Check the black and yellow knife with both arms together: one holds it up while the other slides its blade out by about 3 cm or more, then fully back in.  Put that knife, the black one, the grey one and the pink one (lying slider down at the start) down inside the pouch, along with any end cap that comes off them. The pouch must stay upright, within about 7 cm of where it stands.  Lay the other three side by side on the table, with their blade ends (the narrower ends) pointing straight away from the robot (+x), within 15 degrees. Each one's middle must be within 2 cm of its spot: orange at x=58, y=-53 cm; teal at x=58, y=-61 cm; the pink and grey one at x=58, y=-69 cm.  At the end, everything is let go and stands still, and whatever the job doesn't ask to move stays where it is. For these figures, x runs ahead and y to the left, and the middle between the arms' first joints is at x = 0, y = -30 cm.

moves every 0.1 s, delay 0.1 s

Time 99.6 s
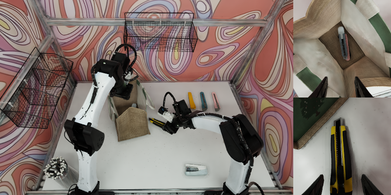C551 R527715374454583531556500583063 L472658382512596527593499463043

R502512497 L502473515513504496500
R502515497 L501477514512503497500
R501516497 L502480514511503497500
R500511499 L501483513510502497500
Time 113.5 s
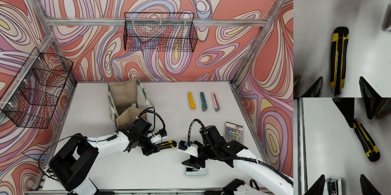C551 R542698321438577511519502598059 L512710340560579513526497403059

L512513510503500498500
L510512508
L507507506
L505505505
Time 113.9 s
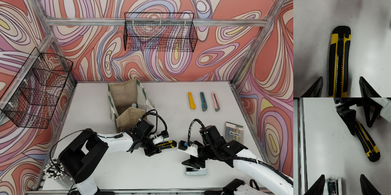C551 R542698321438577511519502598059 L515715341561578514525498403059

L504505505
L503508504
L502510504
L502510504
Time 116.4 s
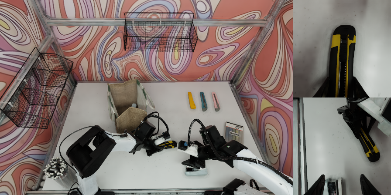C551 R542698321438577511519502598059 L517719343561577515526499403035

L500499500500500500465
R501495508495502500532 L496485499
R502490517490504500532 L492471498
R502484523488506501518 L489461496
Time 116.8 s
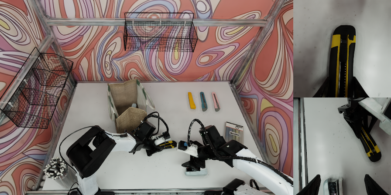C551 R542699322438578508521506598090 L516719342560578514526498403035

R501477529487507502500 L490449497504497499490
R502475527485507502500 L490443500508494498490
R502479521487506502500 L492453501508494498490
R502480522484507502500 L491455500510490499490
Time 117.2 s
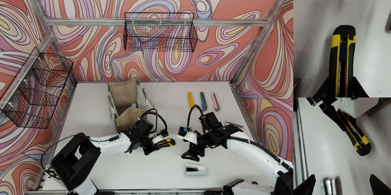C551 R543693333438579503529519594091 L513705341560577520530502405035

R503479523481508502500 L491458497511487501490
R502475532479509501500 L490455496513484501490
R501473534479510502500 L488453497515482501490
R501479521482508501500 L487464501512484501490
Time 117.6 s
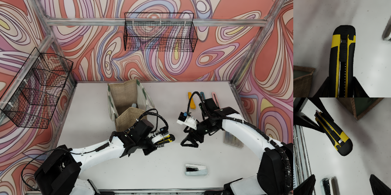C551 R543687345437578495536534587091 L511693339556575535540513409035

R501480518480509501500 L485465502512483501490
R501480520477511501500 L485461503513482501490
R500483517481509501500 L489464503512485500490
R499485518480511500500 L493468506510489498490
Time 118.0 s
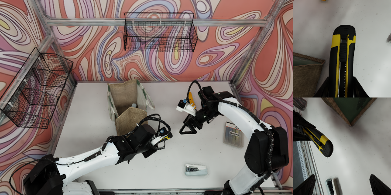C551 R543682355435575489542547578091 L508687336548573548550523416035

R497486516477511500500 L495476509507492497490
R488489512477512500500 L497482508505495497490
R480495502478512500500 L500482506505497496490
R476500484483509499500 L502481505505498495490
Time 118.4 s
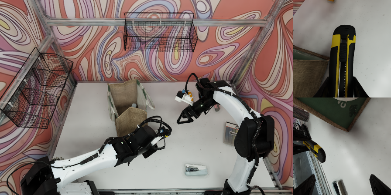C551 R540680360434573483549559564091 L506686337544573553554526420035

R472499480489506499500 L503482505504499495490
R474500482493504500500 L503485504503499496490
R485496490497504501500 L503491503502500497490
R488490496501504502500 L502497501
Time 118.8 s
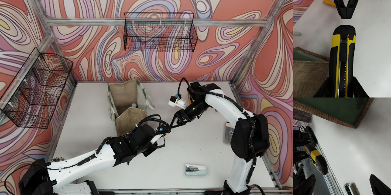C551 R532683354435572476551565556091 L507681339546569556556527421035

R489489496502503502500
R488490494502502502500
R489492494
R491492495
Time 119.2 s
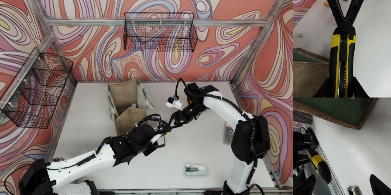C551 R529683352434572477552565555091 L507681339546569556556527421035

R492492496502502501500
R491491496 L500502499
R491491496 L499502499
R495492497 L499502499
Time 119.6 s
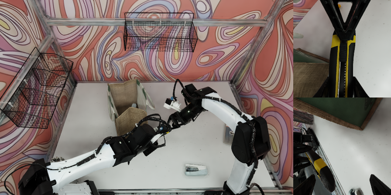C551 R526683351434572477552565555091 L507680339547568556556527421035

R498492499 L499503499
R500492500 L499503499
R500491501 L499503499
R500491500 L499503499
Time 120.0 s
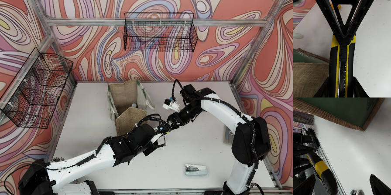C551 R525683351434572477552565555091 L507680339547568556556526421035

R500491500 L499503499
R500492500 L499503499
R500496500 L500502499
hold
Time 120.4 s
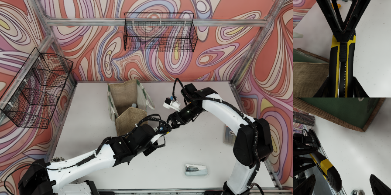C551 R525681351433571479552565556091 L507681339547568556556527421035

hold
hold
R497506497
R494510495
R493511495
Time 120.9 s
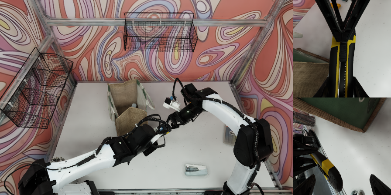C551 R524682350433571479552565555091 L507681339547568556556527421035

R494509499
R496507503
R498508505
R499506504
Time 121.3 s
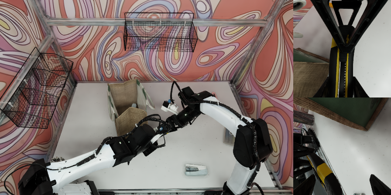C551 R523685349433571478552565555091 L507681339547568556556527421035

R499507504
R500509504
R499512504
R500512505
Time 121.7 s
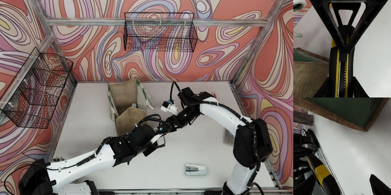C551 R523686349433571478552566555091 L507681339546569556556527421035

R500511505
R501510505 L501498501
R501509505 L501498501
R501509505 L501498501
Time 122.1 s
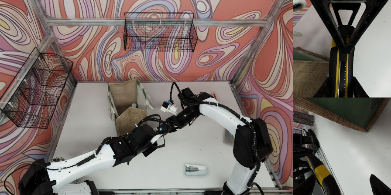C551 R522686349432570478551566555091 L506681339546569556556527421035

R501509505 L501498501
R502509505 L501498501
R502509505 L501498501
R502509504 L502499501
R502508503 L502498501
R502507503 L502498501
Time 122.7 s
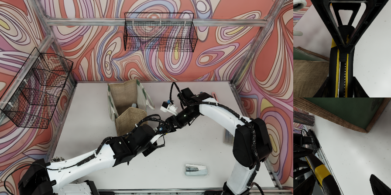C551 R522687349432570478550566555091 L506682339545570556556527422035

R502506502 L503497501
R502505502 L503496500
R502504502 L503495501
R502504502 L503495501
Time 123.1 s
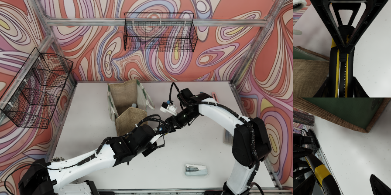C551 R522687349432570478550566555092 L506682339545570556556527422035

R502504502 L503495500
R498504499 L503495500
R495504497 L503495501
R492504495 L503496501
R490504494 L504495501
R488502493 L505493502502500497490
R487500492 L507491503502501496490
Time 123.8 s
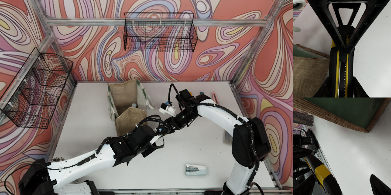C551 R520689348432570478551567554092 L504684338542572555555527421035

R488499492 L508490503503501495490
R489499493 L508490503503501495490
R491499494 L508490503503501495490
R492499494 L508491503503501495490
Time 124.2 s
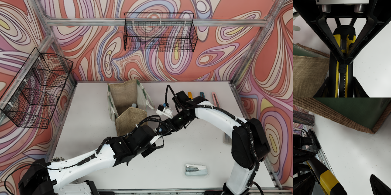C551 R516689346432570477551567554092 L504684338542572555555527421035

R492500494 L508491503502501496490
R492501494 L507492502502501496490
R495501496 L506492502502501496490
R497501498 L506492502502501496490
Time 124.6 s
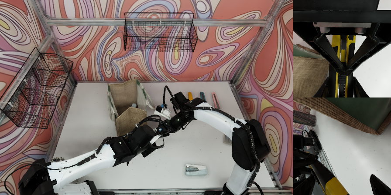C551 R514689344432569477550567554092 L505683338543571555556527421035

R500501499502501498500 L506493502502501497490
R500501499502501498500 L506493502502501497490
R500501500502501498500 L506493502502501497490
R500501500502501497500 L506493502502500497490
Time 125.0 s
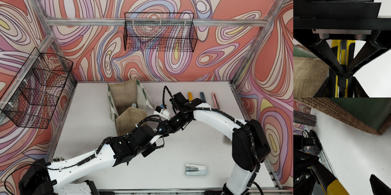C551 R513689344432569477550567554092 L505683338543571555555527421035

R500501500502501497500 L506493502502500497490
R500501500502501497500 L506493502502500497490
R504500502502501497500 L506493502502500497490
R507500504502501497500 L506493502502500497490
R511499506502501497500 L506493502502500497490
R514499508502501497500 L505493502502500497490
R515498509502500497500 L505494503502500497490
R517499511503501497500 L503495502
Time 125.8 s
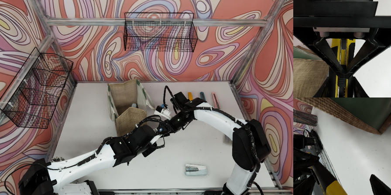C551 R515688344431568476549569554092 L506682339545569556556527421035

R518501513503501496500 L500498501
R520503513503501495500 L498501500
R521503515503502494500 L496503499
R523505517503502494500 L494505499498499503490
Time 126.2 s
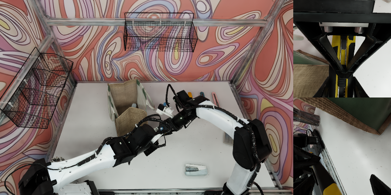C551 R517685345429566475546570555092 L508680339549566557556526422035

R524507517502503493500 L492508498497499504490
R523509517502503493500 L491509498497499505490
R522509516503503492500 L491509497497499505490
R521508516503502493500 L491509498497499505490
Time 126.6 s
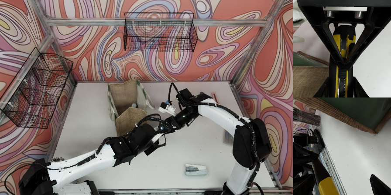C551 R519685347429566475546570554092 L509679339549566557556526422035

R521508517503502493500 L491509498497499505490
R521508517503502493500 L492509498498499504490
R518507515504503493500 L493508499498499504490
R516506513504503493500 L494506500499499503490
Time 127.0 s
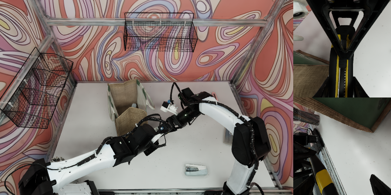C551 R522685348429566474546571554092 L508680339548567556556526421035

R514506512504503493500 L494506500499499503490
R513506512504503494500 L494506500499499503490
R513506512504503494500 L495506500
R513506512504502494500 L495505500
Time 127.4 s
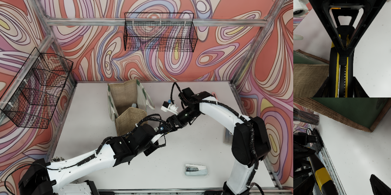C551 R522685348430566474547570554092 L508680339548568556556526421035

R513505512504502494500 L496505500
R512505512504502494500 L496504500
R512504511504503494500 L497503500
R512503511504503495500 L498502500
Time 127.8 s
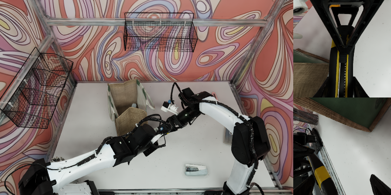C551 R522686348430567474547570554092 L507681339547569556555526421035

R512503511504503495500 L498502500
R512503511504503495500 L498502501
R514502513504503495500 L499502501
R516502514504503495500 L499502500
R516502514504502495500
R515502513503502495500
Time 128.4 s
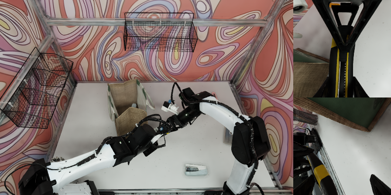C551 R523686349430567475547569554092 L507681339547569556555526421035

R513502511503502495500
R512503510503502495500
R512503510503502495500
R512503510503502495500
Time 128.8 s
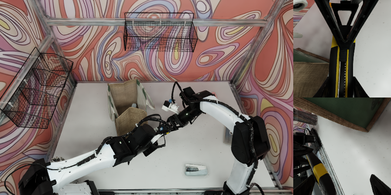C551 R524686350431568475548569555092 L507681339546569556555527421035

R512503509503502495500
R512503509503502495500
R512503509503502495500
R511495506503502496500
R510488503503502496500
R522483510503502496500
R534478517503502496500
R535478518502502497500
R536483514500500498500 L499503499
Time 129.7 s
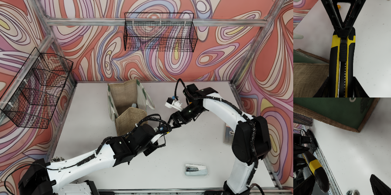C551 R532683357433572483554563556092 L507680339547567557556527421035

R533488508499497498500 L498505498
R529488505499496500500 L498505498
R522490502502496498500 L493491502496495501490
R515492499505495495500 L490477506494491500490
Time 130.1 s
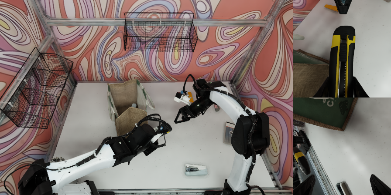C551 R543685363437576484558559557092 L507680339547568556556527421035

R510495498507495493500 L487463510492487499490
R504492497505496496500 L489468510494488498490
R504494500507496495500 L485473510492486499490
R504497502509496494500 L481481508489485502490
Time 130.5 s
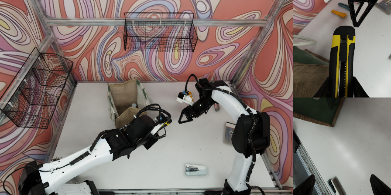C551 R547687365446583487562550561092 L506667342546567559564521426035

R505500503510496493500 L479475510487483502490
R507502504511496491500 L477471515488482501490
R508501505513496491500 L473475516487482503490
R507498506513496491500 L472483514486483504490
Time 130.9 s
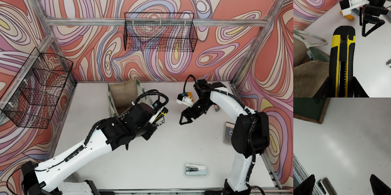C551 R551694368458590493566536566092 L502653347539569560575514435035

R507496507514496492500 L469491515485484506490
R506493508515495492500 L466496517484485507490
R507492508515495492500 L462498519484486507490
R503487505512496495500 L473503511486491506490
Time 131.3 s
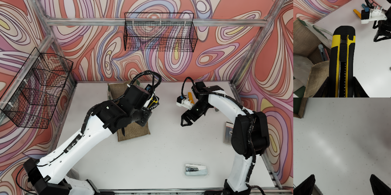C551 R555700371470595501568520571092 L493646356528575560584511448035

R503489507512496495500 L472508509486491505490
R505491508513496493500 L470510510484490505490
R505493507513496493500 L468509515484489504490
R502488504510496496500 L464510518485487503490
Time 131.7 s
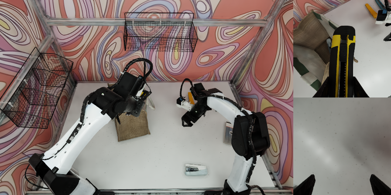C551 R558704373481598509568507573092 L484644363519581556590509457035

R498482503508497500500 L463512515484487503490
R495477501506497503500 L465513513484488503490
R494477498504497504500 L475512508486491502490
R493478495503497504500 L479514505487493502490
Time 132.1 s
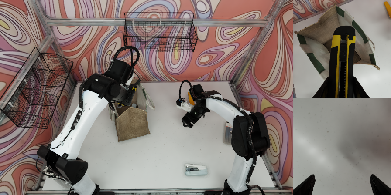C551 R559705375485598512567501574092 L473644371510585551595508469035

R493478495503497504500 L482514502487494501490
R493481495502497504500 L481512504488493501490
R494488495501498504500 L483512504489494501490
R496496496498499503500 L486512501489495501490
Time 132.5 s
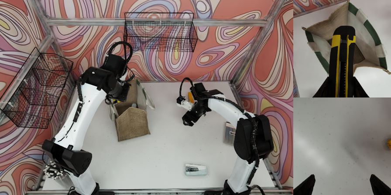C551 R558699375482597517566499575092 L468645374507588547596506474035

R497500497 L489512499490496501490
R499501498 L490511499490496501490
L490512499491496501490
R499500502 L490512500491496501490
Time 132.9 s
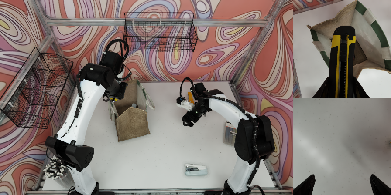C551 R557699374480597515565502576092 L465645375505589545597506477035

R500500503 L490512499491496501490
R500501503 L493511498491497501490
R500502501 L496511497492498500490
R501503500 L497512495492499500490
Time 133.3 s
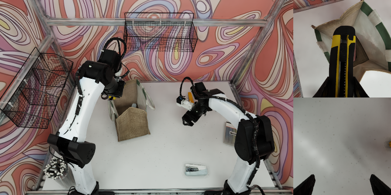C551 R557698374480597515565501576092 L463645377504590543598506479035

R501503500 L498512495493499500490
R501503500 L497512495493499501490
R500503500 L498512495493499501490
R501503500 L498511496494499501490
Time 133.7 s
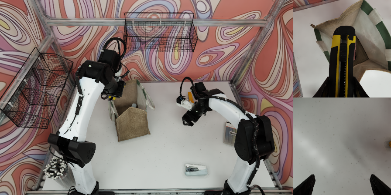C551 R557698374480597515565501576092 L463646376504591541598506479035

R501503500 L499508498495499500490
R501503500 L499503499
R501502500
L500498499
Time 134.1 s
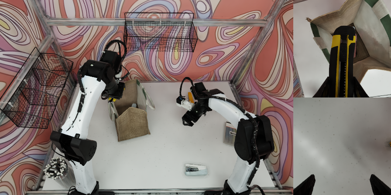C551 R557699374480597515565502576092 L462648375503593537598505479035

L500498500
hold
L500498500
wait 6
L506511506499500501508
L512524512496500502500
L515532516495500503500
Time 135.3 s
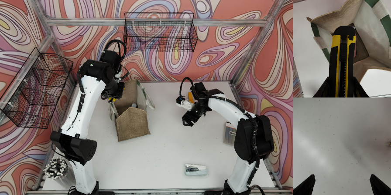C551 R557699374480597515565502576092 L463648376503593537598504480036

L518543520492500503500
L520548522491500504500
L518544520492499504500
L518543519492499505500
